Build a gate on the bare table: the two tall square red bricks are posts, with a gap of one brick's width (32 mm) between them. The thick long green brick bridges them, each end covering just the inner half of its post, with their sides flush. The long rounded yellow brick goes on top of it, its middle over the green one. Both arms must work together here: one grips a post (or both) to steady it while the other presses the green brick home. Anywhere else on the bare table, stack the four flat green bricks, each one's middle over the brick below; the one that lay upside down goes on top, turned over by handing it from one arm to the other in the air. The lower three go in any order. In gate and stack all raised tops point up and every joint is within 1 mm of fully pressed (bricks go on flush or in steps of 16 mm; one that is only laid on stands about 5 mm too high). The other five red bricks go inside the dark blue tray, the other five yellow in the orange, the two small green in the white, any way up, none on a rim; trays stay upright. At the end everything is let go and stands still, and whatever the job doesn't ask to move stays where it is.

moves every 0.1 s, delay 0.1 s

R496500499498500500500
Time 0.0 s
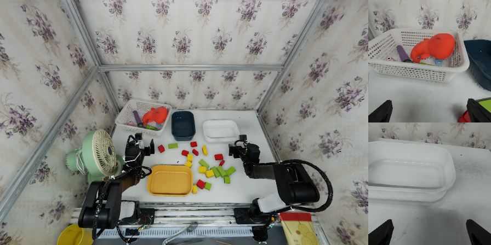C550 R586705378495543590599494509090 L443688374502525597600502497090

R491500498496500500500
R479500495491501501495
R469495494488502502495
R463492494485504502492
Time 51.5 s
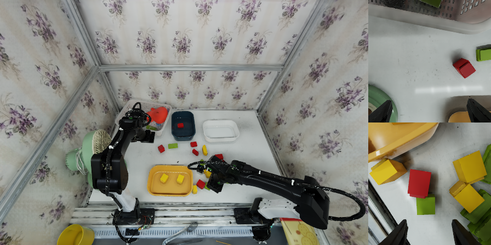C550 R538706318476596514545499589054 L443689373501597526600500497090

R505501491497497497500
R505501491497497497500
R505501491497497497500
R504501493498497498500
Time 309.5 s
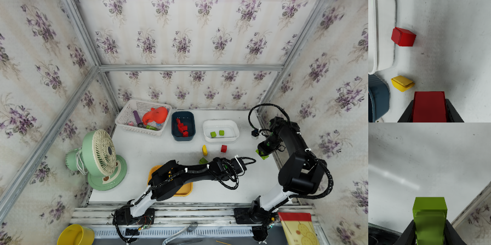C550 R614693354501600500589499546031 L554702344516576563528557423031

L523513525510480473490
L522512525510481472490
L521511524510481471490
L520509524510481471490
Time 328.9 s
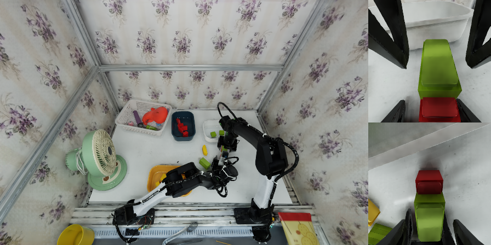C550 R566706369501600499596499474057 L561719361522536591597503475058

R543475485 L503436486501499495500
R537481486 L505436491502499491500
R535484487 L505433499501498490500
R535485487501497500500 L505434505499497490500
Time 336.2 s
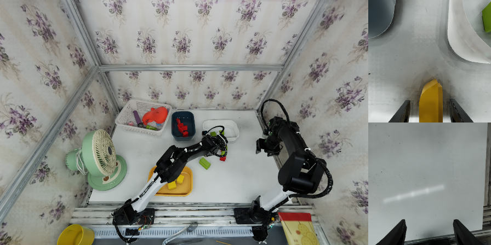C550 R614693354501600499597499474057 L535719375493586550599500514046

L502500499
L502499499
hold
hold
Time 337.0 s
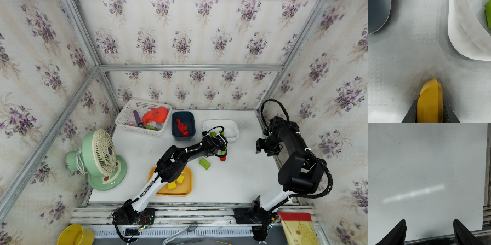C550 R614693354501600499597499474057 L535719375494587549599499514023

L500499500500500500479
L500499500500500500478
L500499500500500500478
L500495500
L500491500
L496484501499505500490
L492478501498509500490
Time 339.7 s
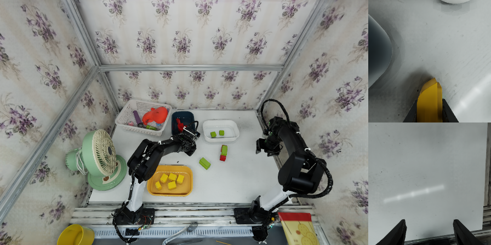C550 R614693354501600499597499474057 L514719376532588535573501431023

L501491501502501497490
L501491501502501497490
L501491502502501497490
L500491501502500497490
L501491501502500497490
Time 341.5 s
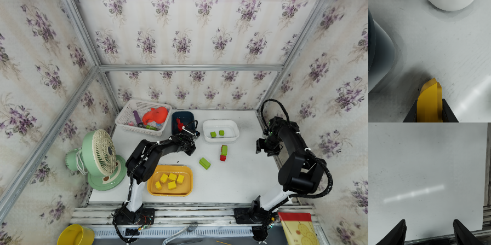C550 R614693354501600499597499474057 L514717376535587536572500431023

L501505500
L500507498
L500509497
L499511496
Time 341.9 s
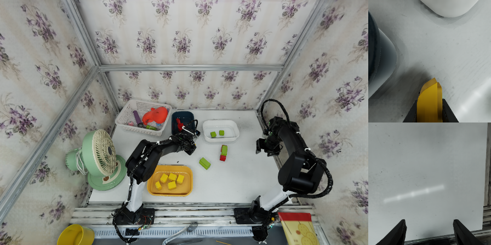C550 R614693354501600499597499474057 L515716377536585538572500431023

L498512496
L498513495
L497514494497501502490
L497515494497501502490
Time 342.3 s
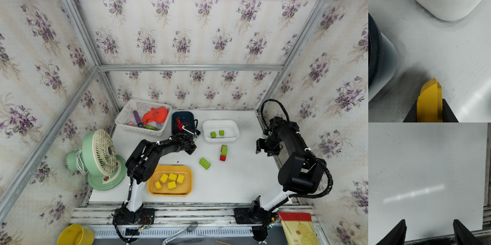C550 R614693354501600499597499474057 L515715378537585538572501430023

L497515494497501502490
L497515494497501502490
L497515494497500502490
L497515494497500502490
L497515494497500502490
L497513494497500502490
L498510496
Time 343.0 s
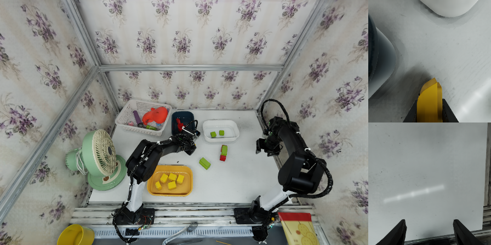C550 R614693354501600499597499474057 L515718377536586537572500430023

L500504498
hold
hold
hold
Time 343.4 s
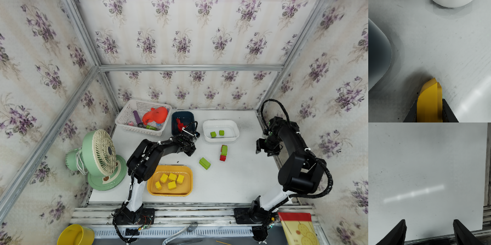C550 R614693354501600499597499474057 L514719376535586536572500430023

L501500500500500500529
L501500500500500500529
L501500500500500500524
L501499500
L501499500
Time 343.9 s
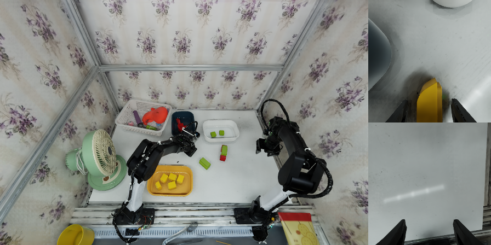C550 R614693354501600499597499474057 L514719376535586536572500430050

L500499500
R494501501501499500500 L499496499
R489501501502497501500 L497493497
R475502503504492504500 L493483493
R461503504506488506500 L488473489
R465501504506490506500 L487472489
R464497506509489506507 L480464489
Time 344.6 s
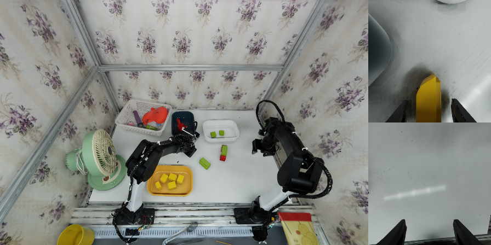C550 R606695355496600500598504482057 L513716374535587535572500430050

R463496507511488506507 L471463490
R457498506511486507500 L463464487
R465497506509489506500 L471472489
R467497507510489506506 L470475487
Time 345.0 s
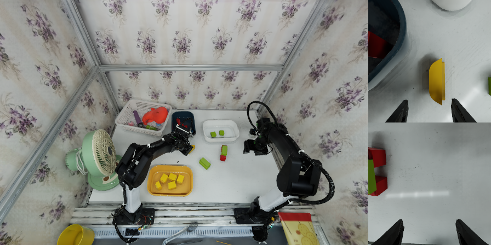C550 R594695357490599507599510494063 L505706373535586538573500431050

R466498508511489505506 L467478484
R459498507512487506500 L458477482
R464496507511488505500 L465477486
R463496509512489506506 L469477486
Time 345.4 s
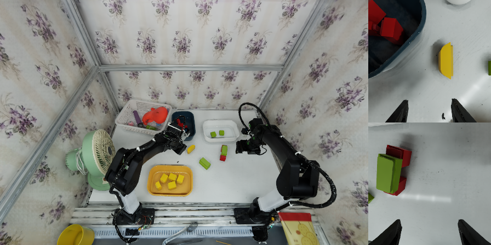C550 R584696358485598512599515506069 L495700371535586538573500432050

R461497510513488506506 L471481485499503501500
R454497509514486506500 L468482483498503501500
R451496510515486507506 L472484485
R452495512516486507506 L479487486
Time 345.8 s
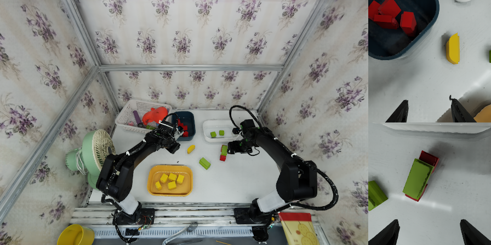C550 R572697360479596518596517521077 L486695369535586537573500432050

R453495513517487507500 L485491486
R452496514518487507505 L490494488
R451497514518487507505 L493495490
R452497515518488507500 L496494492
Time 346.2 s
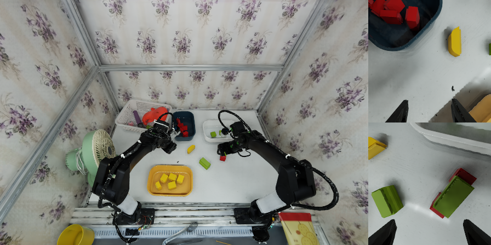C550 R558699362471592526591518537084 L484694367535587536572500430050

R452499516519488507500 L496494493
R452502516519489506500 L496494493
R453506515518489506500 L496495495
R454509516518489505500 L497497497
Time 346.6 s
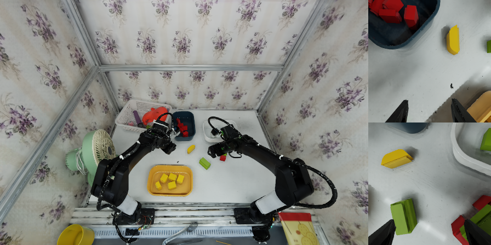C550 R543700364463586534584516552085 L483693366535586536571500430050

R456510517519490504500
R459509517519490504500
R469504515517493503500
R475501515516494503500
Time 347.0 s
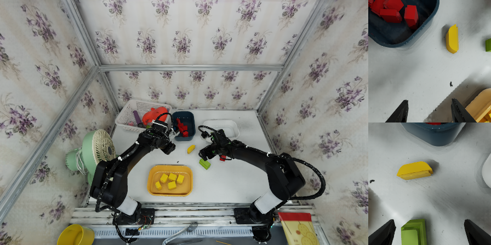C550 R531706366456581539577512562085 L483692366536586535571500430050

R478499514515495503500
R478501512514495502500
R480503509512495501500
R483502507511496501500
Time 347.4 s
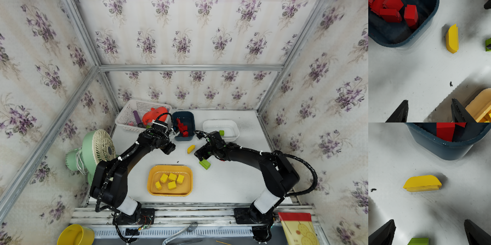C550 R525708368453577544574507567085 L483692366536586535571500430050

R487500507510497501500
R491499506508498501500
R491499505508498501500
R491501505507497501500
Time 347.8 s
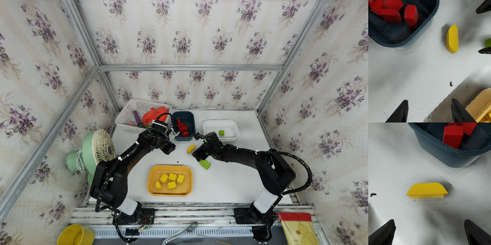C550 R522708369452574546573504569085 L483692366536586535571500430050

R489502504507497501500
R490502503507497501500
R492500502506498501500
R495498502506498501500
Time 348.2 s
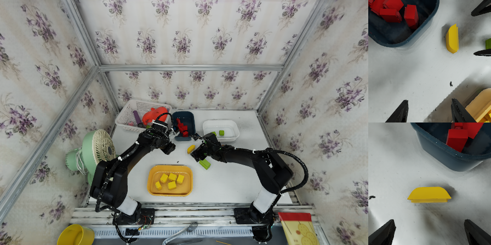C550 R520709369451573547571503570085 L483692366536586535571500430050

R497498503505499501500
R497499502504499500500
R498499502504499500500
R498499501503500500500
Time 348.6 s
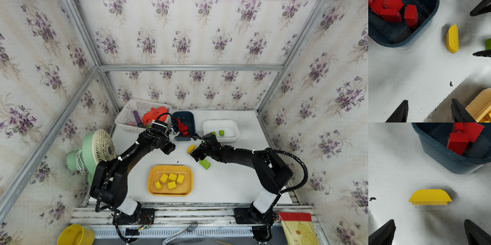C550 R520709370450572548571501571085 L483692366536586535571500430050

hold
hold
hold
hold
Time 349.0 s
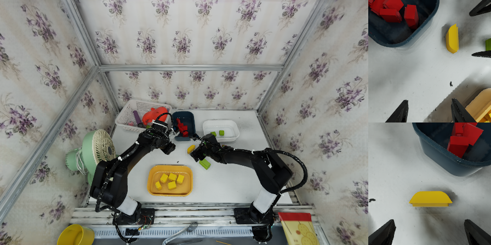C550 R519709370450571550571500571085 L483692366536586535571500430050

hold
hold
R497507503
R493514507
R489519510
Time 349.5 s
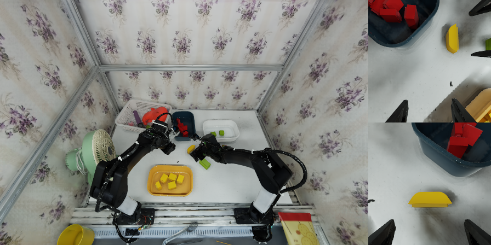C550 R519711371451572549571500571085 L483692366536586535571500430050

R487516512
R485506515503500503500
R485499517504500504500
R487496516504500504500
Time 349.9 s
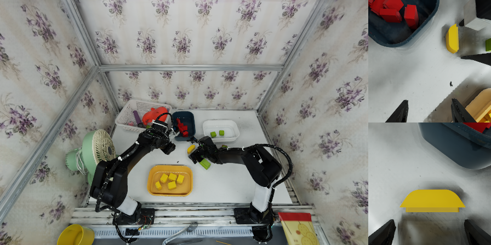C550 R517719372452574547570500571085 L483692366536586535571500430050

R489495513503500503500
R491495511503500503500
R491496510502500503500
R491498510502500502500
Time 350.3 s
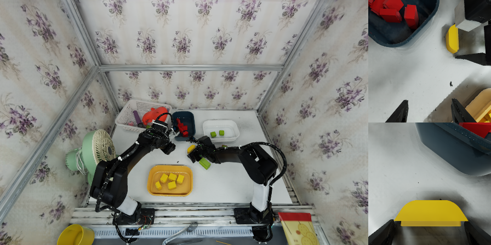C550 R515720374451572549570500571085 L483692366536586535571500430050

R491500510
R492502508
R495501505
R497502503
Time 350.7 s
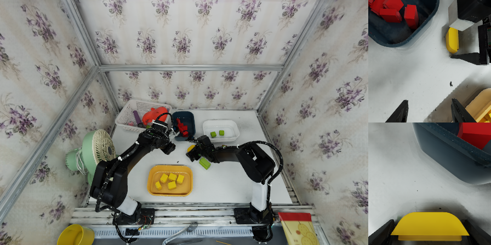C550 R513720376449570550570500571085 L483692366536586535571500430050

R498502502
R498502502
R498502501
R498502501
R499502501
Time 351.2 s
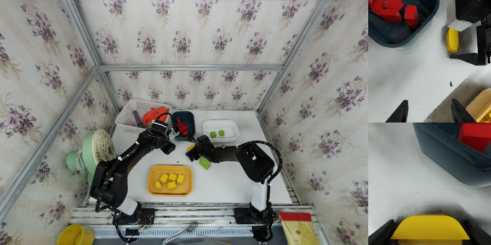C550 R513720377449570550570500571085 L483692366536586536571500430050

hold
R501502499
R502502499
R502502499
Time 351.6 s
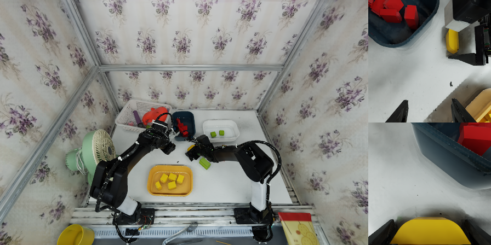C550 R512720377449570550570500571085 L483692366536586536571500430050

R502502499
R502502499
R502502499499500500460
R502502499499500500460
R502501499500500500460
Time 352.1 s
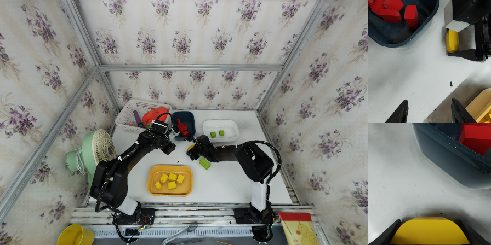C550 R512720377449570550570500571068 L483692366536586536571500430050

R501502499499500500460
R501501499500500500460
R501498498
R501495498
R503485498497503502490
R506475498494506504490
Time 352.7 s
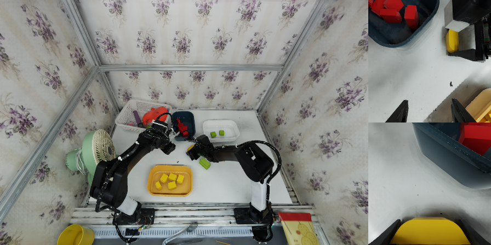C550 R512720377449570550570500571068 L483692366536586536571500430050

R509470498490510508490
R510464500488514513490
R509461504487517517490
R507458505487518519490
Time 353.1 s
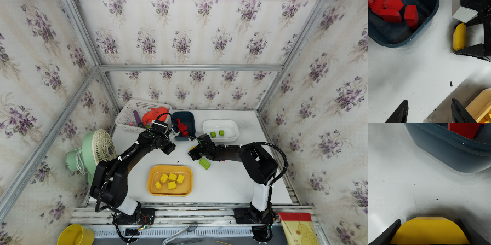C550 R518718374453576545578512561068 L483692366536586536571500430050

R504458504487518520490
R503458504487518521490
R503459504487519521490
R504459504487519521490
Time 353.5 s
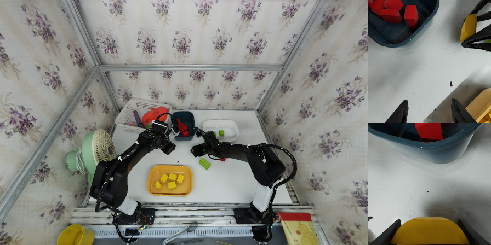C550 R522714374452577541586531541068 L483692366536586536571500430050

R504458504487519520490
R505458505487519520490
R505459505487519520490
R506461504486519519490
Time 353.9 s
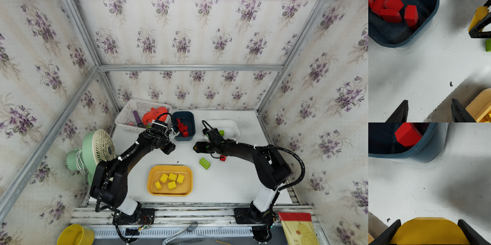C550 R526709373450578538586548516068 L483692366536586536571500430050

R507463503486518519490
R507464503486518519490
R508465503487518518490
R508466502487519518490
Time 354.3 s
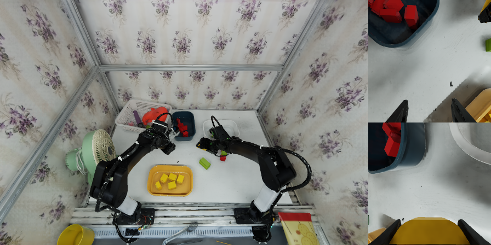C550 R531706373448578534580558489068 L483692366536586536571500430050

R509467503487519518490
R510468503487519517490
R511470503486519517490
R511472502486518516490
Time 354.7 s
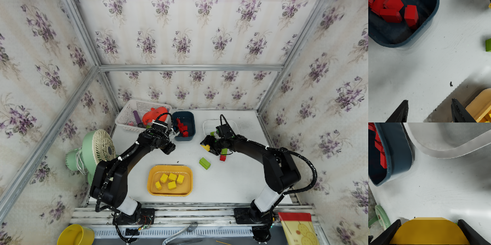C550 R536704372446578531568562462068 L483692366536586536571500430050

R511473502487518516490
R512473502487518516490
R513474502487518516490
R513475501486518515490
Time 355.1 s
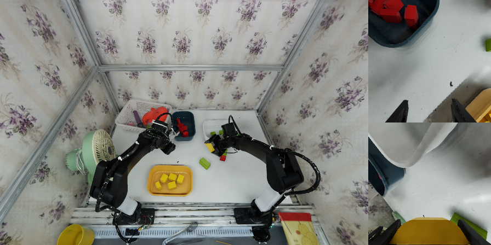C550 R542703371443578528551559438068 L483692366536586536571500430050

R513477501486518515490
R513477500486518514490
R514476501486518514490
R514476501486518513490
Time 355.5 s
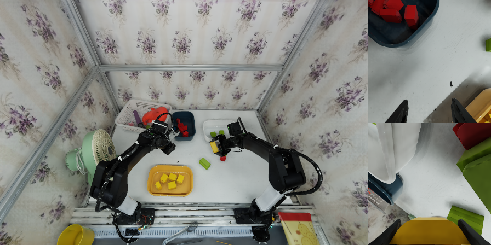C550 R548703370441577524532549419068 L483692366536586536571500430050

R514476502486518513490
R514477502486518513490
R514478501485518513490
R514479500484518512490
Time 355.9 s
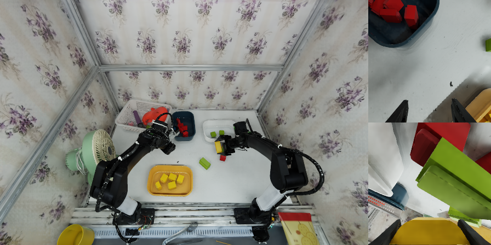C550 R554702370439576521510534407068 L483692366536586536571500430050

R513480500484518512490
R513483500483518512490
R514486499483518511490
R513489499483517511490
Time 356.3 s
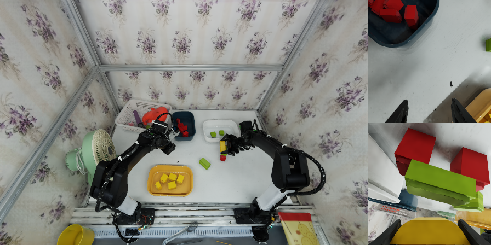C550 R560700369437575520489517402068 L483692366536586536571500430050

R508491500487512509490
R503495500491508507490
R500496501495505506490
R500497502496505505490
